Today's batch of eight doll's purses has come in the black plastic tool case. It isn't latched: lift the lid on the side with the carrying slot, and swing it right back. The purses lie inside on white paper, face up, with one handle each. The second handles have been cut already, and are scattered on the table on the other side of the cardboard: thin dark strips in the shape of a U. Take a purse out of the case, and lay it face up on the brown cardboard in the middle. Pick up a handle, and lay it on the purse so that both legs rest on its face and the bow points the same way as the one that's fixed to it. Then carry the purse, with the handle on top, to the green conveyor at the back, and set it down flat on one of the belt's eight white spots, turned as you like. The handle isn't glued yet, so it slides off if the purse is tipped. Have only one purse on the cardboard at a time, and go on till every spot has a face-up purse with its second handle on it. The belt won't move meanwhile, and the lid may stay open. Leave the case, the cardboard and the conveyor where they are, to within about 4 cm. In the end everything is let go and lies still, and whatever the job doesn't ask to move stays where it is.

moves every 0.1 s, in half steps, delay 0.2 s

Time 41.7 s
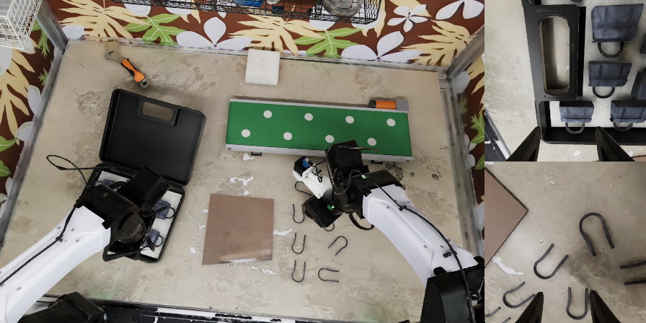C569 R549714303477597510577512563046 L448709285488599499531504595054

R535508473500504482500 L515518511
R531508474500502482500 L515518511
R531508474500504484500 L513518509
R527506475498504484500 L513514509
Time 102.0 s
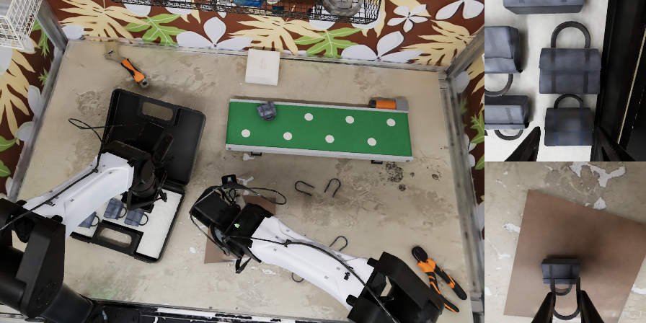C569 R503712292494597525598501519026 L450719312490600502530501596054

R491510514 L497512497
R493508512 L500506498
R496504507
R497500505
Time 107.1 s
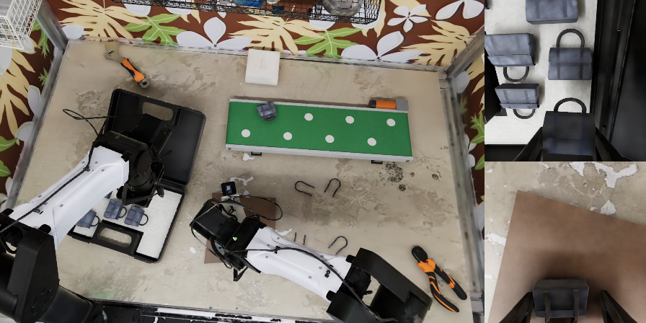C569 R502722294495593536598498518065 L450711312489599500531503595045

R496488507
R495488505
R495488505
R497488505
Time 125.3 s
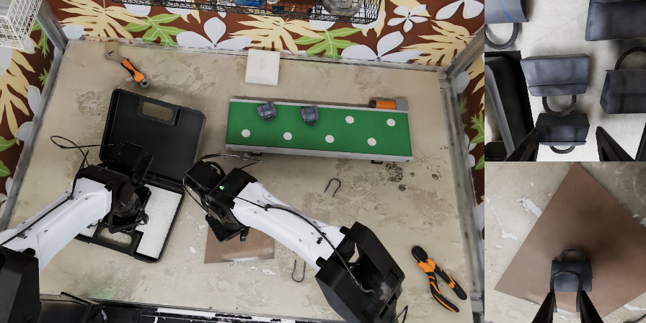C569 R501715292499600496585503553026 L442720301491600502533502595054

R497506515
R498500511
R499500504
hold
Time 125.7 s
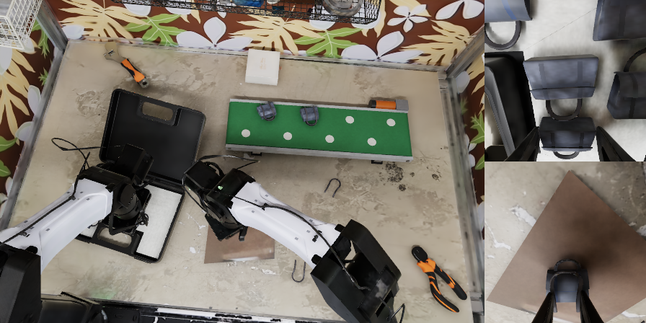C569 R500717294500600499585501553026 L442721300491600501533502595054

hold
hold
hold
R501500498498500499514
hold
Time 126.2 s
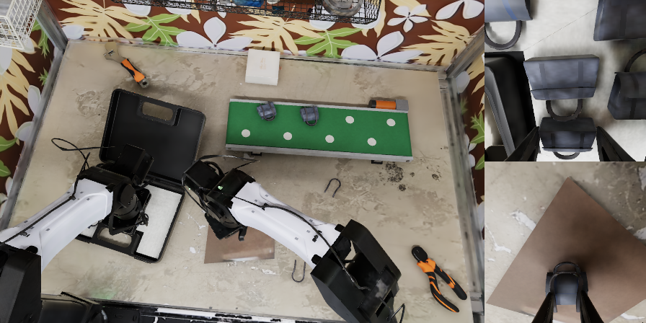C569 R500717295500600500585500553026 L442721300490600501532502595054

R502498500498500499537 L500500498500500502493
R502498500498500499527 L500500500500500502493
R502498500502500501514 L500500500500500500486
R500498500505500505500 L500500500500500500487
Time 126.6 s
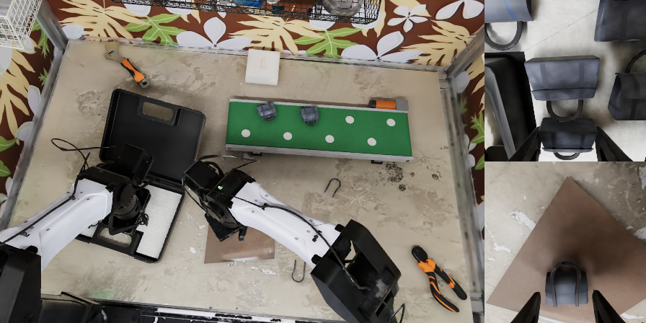C569 R501717295500600500585500553058 L441721300490600501532503595050

R500498500515500511500 L502498500500500500491
R500494500522500515500 L502498500500500500493
R493480506532500523500 L502484500500500500493
R479468515540500529500 L500470500
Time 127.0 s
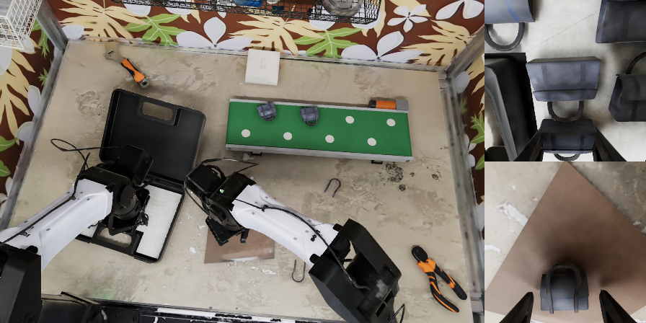C569 R503720293501600499585499553065 L441721300490599501532503595044

R472466521536500528500 L500468502
R473474523530502524500 L502460508
R473482523523502519500 L504458507
R479486517518502516500 L503460505
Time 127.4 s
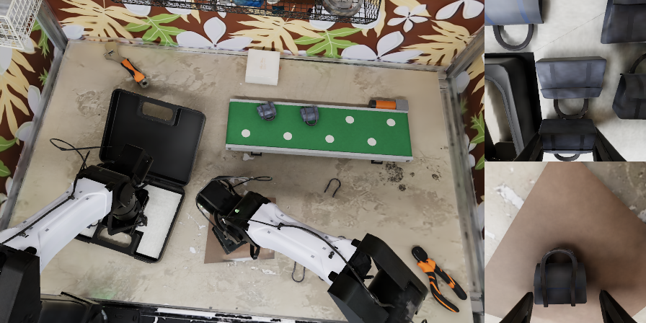C569 R504720292494599511585500553065 L441720299489599499531505595044

R482484512518502514500 L503462505
R484482512515502513500 L503464505
R484482510515500513500 L503464505
R486484510515500513500 L504462507
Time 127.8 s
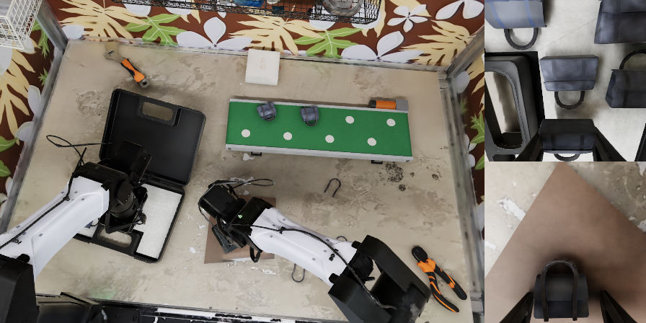C569 R503722293490598516585500553065 L441716299489599499531505595044

R487484507513500511500 L504468507
R487484507513500509500 L504474507
R487484507510500508500 L503480505
R489484507510500506500 L503482505
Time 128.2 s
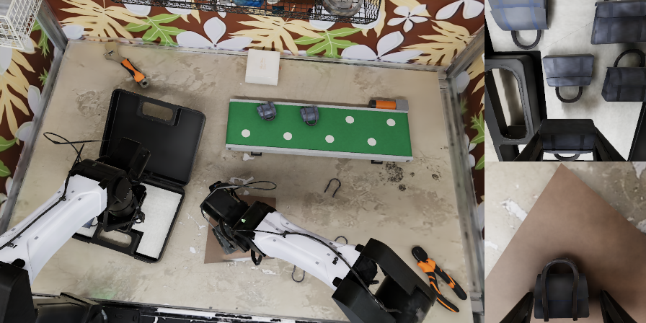C569 R503722293488598519585500553065 L441714299489599499531505595044

R491486506508500506500 L504484507
R491486506508502506500 L503490505
R493486504505502505500 L502496501
R495488503
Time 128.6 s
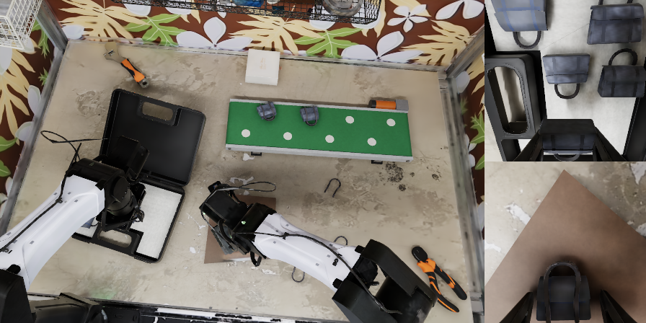C569 R502722293487597521585500553065 L441711300489599501531503595044

R497492503
hold
hold
hold
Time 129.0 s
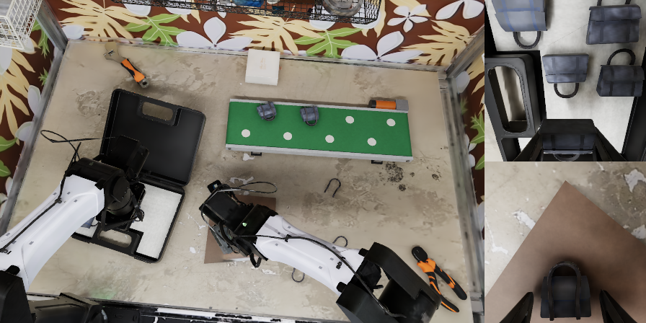C569 R501721294485596523585501553065 L441711300489599500531503595044

R500498500500500500493
R500498500500500500493
R500498500500500500486
R500498500500500500487
R500498500500500500492
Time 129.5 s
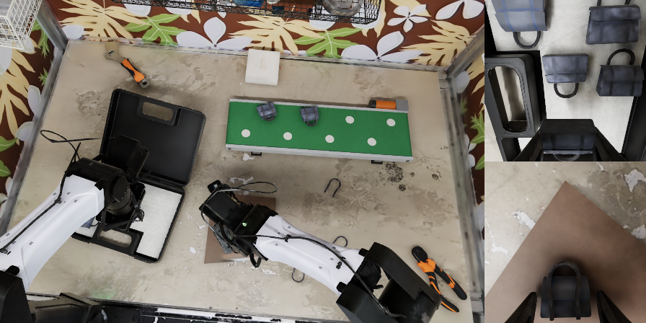C569 R501720294485596523585501553056 L441711300489599501531503595044

hold
hold
hold
hold
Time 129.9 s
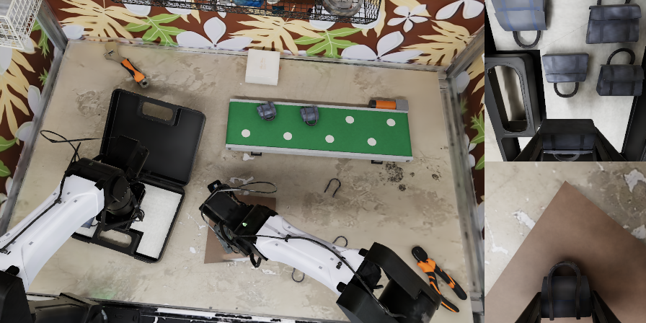C569 R501720294485596523585501553046 L441711300490599500531503595044

R500500502500500500493
R499500502500500500493
R499498502500500500490
R498498500500500500493
R499484502500500500493
R501472504
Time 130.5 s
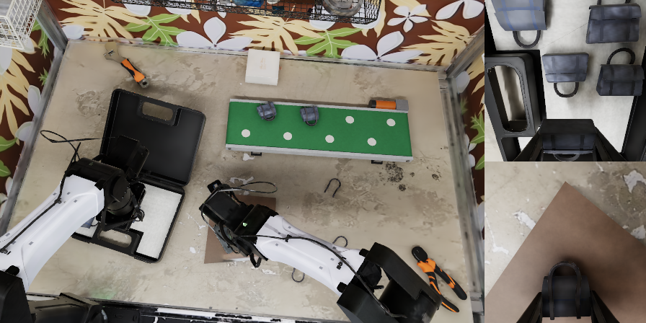C569 R501720294485596523585501553044 L441711300490599500531503595044

R519462518500504500490
R537460532500508500490
R556468546498510500490
R567478554498512499490
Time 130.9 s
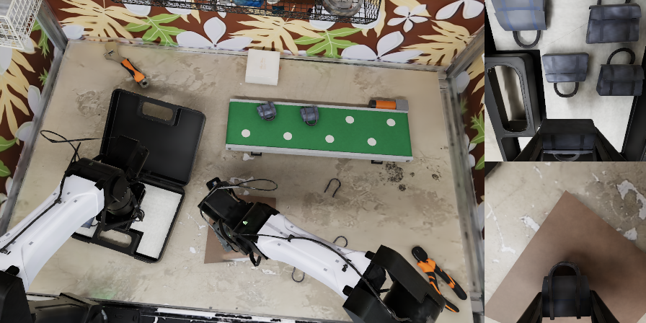C569 R502715295484596524586501551044 L441711300490599500531503595044

R568484551498510499490
R561484549496508499490
R559482549496506501490
R558478552496506501490
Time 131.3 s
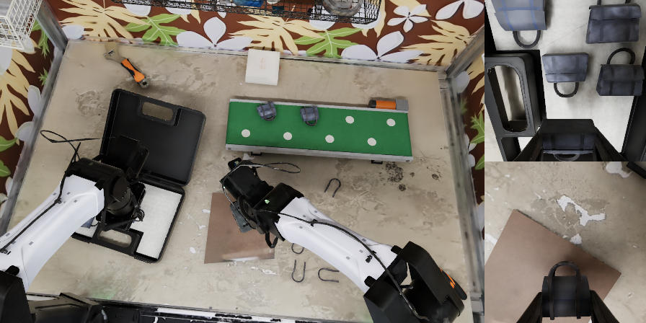C569 R512712304488596526590500543044 L441711300490599500531503595044

R557480550496506501490 L518500500500510500490
R557480548496506501490 L536500497500520500490
R557484548497506503490 L561500496500532500490
R559488548494506501490 L573500497500538500490
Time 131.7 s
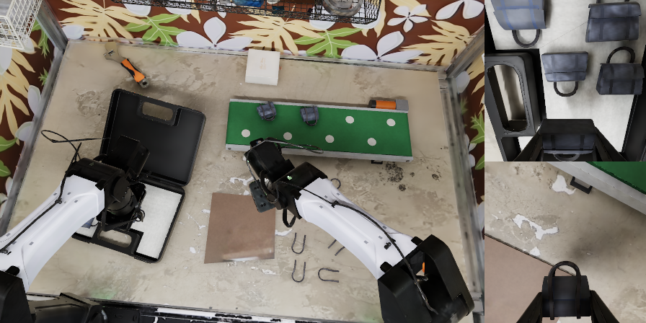C569 R522709314490596528593499536044 L442711299490599501533503594044

R559492548494506501490 L578502500500542500490
R559494548494506501490 L580504499498544500490
R558508546492506500490 L580504497499544502490
R558518546490506500490 L582504499499546502490
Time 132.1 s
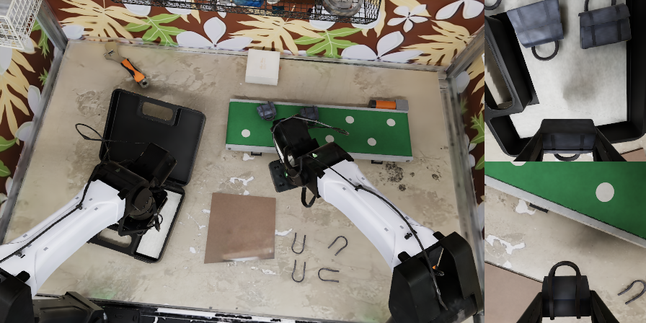C569 R533703323492595530596500529044 L454711298491600503551502586044

R558526546487506499490 L582504499499546502490
R559528548488506501490 L580506499499546502490
R559528549488506501490 L580506497499546502490
R559528548490508502490 L580506497499546502490
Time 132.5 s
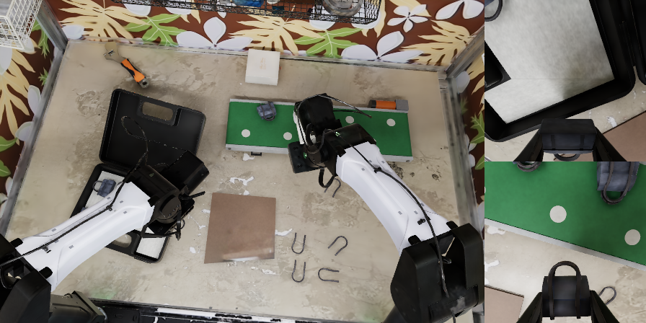C569 R543701333494595531598499521044 L467711297492600505569502572044

R559530548490508502490 L580506497499548502490
R559530548490508502490 L581508495499548502490
R559530549490508502490 L579512493499548502490
R559532549488508503490 L581516493499548502490
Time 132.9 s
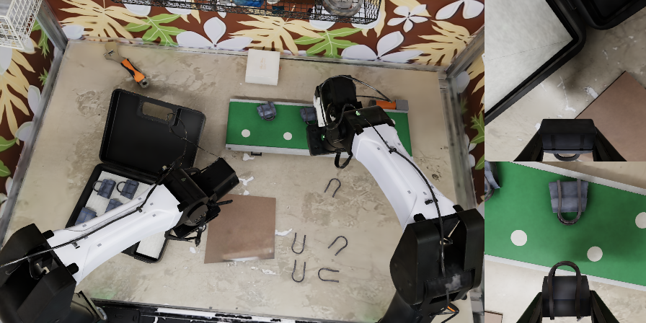C569 R554701342496595531599499514044 L481711296494600507584501554044

R559534548488508503490 L581520493499548502490
R560536545488508503490 L581522495499548502490
R557538540488506503490 L563530495499540502490
R550538535488506503490 L545536497499530502490
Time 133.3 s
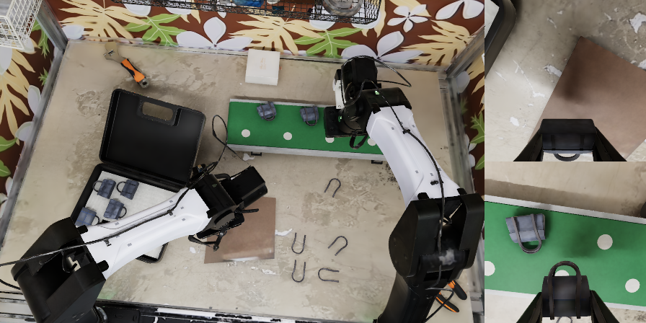C569 R565700354499595532600499505044 L495712294495600509595502531044

R540538527487504505490 L527536500499522502490
R529546518487502505490 L519532502499514502490
R521552509487500505490 L515526503500510502490
R516556506487500505490 L513524503500508500490
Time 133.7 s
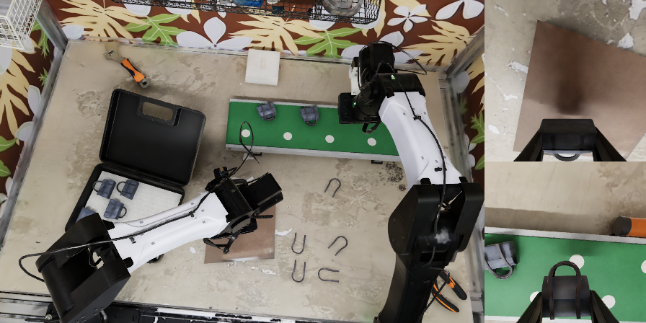C569 R573700360501595532600499500044 L499716294496600509598503521044

R514554507489500505490 L509522502500506500490
R512548507491498504490 L506524501499506502490
R507548502491498504490 L501528498499506504490
R504550501493498504490 L499532496497506505490
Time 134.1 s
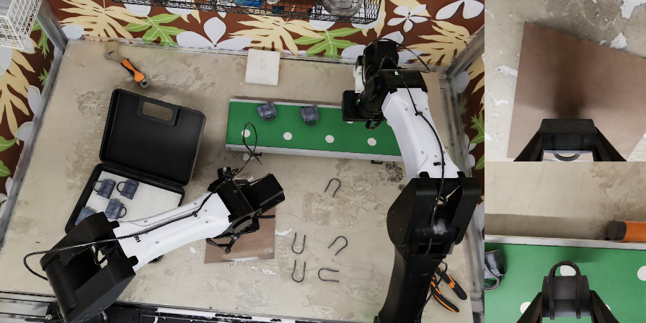C569 R575703362501595530600499498044 L501717294497599510598501520044

R502554500493498504490 L499532496497506505490
R500556500493496504490 L497532495497506505490
R501556496491496504490 L495530495497504505490
R501554496491498504490 L494526493497504505490
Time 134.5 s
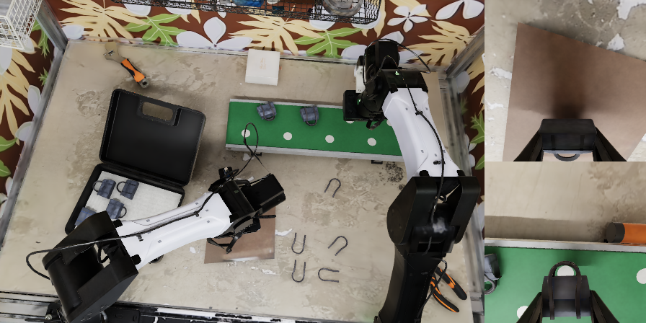C569 R576703363502595531600499498044 L502718295498599510598500519044

R501552494491498504490 L497524495497504505490
R501552494491498504490 L495522495498504507490
R501550494491498504490 L495522495498504507490
R501548494491498504490 L495520495497504505490
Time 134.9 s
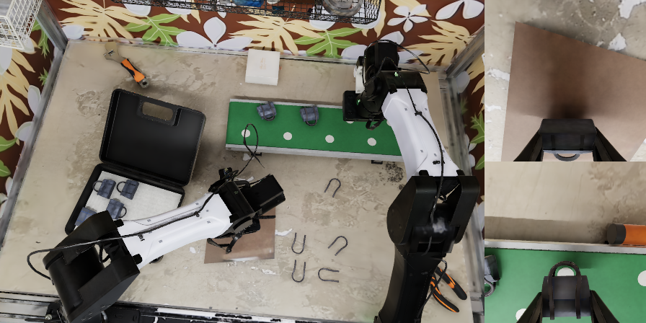C569 R576704363502595531600499498044 L502719295498599510598500519044

R501542494491498504490 L497512497
R501530496493498504490 L500504498
R500514498
hold
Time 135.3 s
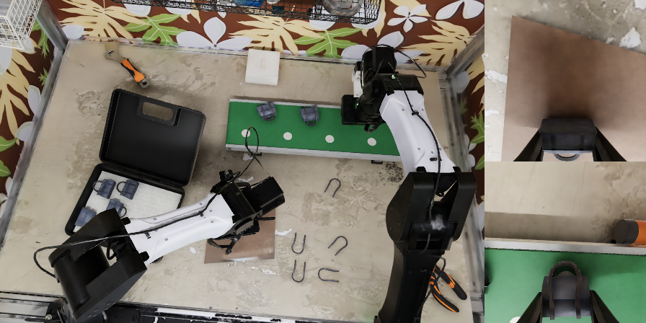C569 R576709362500596528600500498044 L501722294496600509598503518044

R498494500
R500494500
R500494500
R500494500
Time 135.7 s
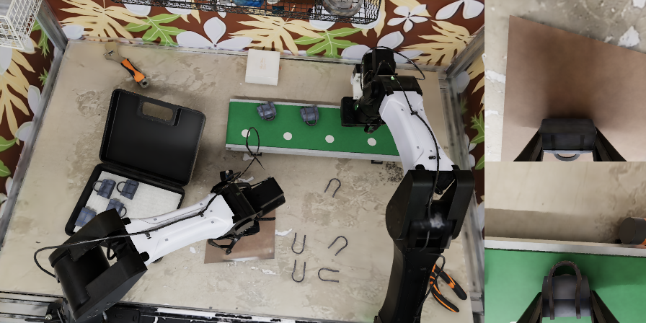C569 R576711362499596527600501499044 L501722294496600509598503517044

R500496500
R500496500
R500496500
R500496500
R500496500
R500500500 L500500500500500500524
R500506502 L500500500500500500524
R500508500 L500498500500500500517
R500510500
R500510500500500498514 L500480500
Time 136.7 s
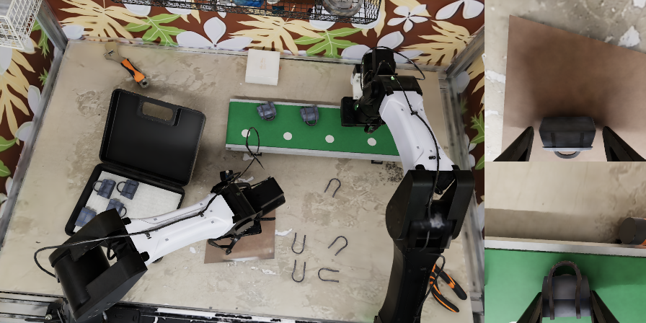C569 R576711362499596527600501499044 L501722294496600509598503517067

R500508500 L500462500
R500506500500500500520 L487440505500494500500
R500502500500500500511 L474422512502486500500
R500484500500500500506 L447430521501474498500
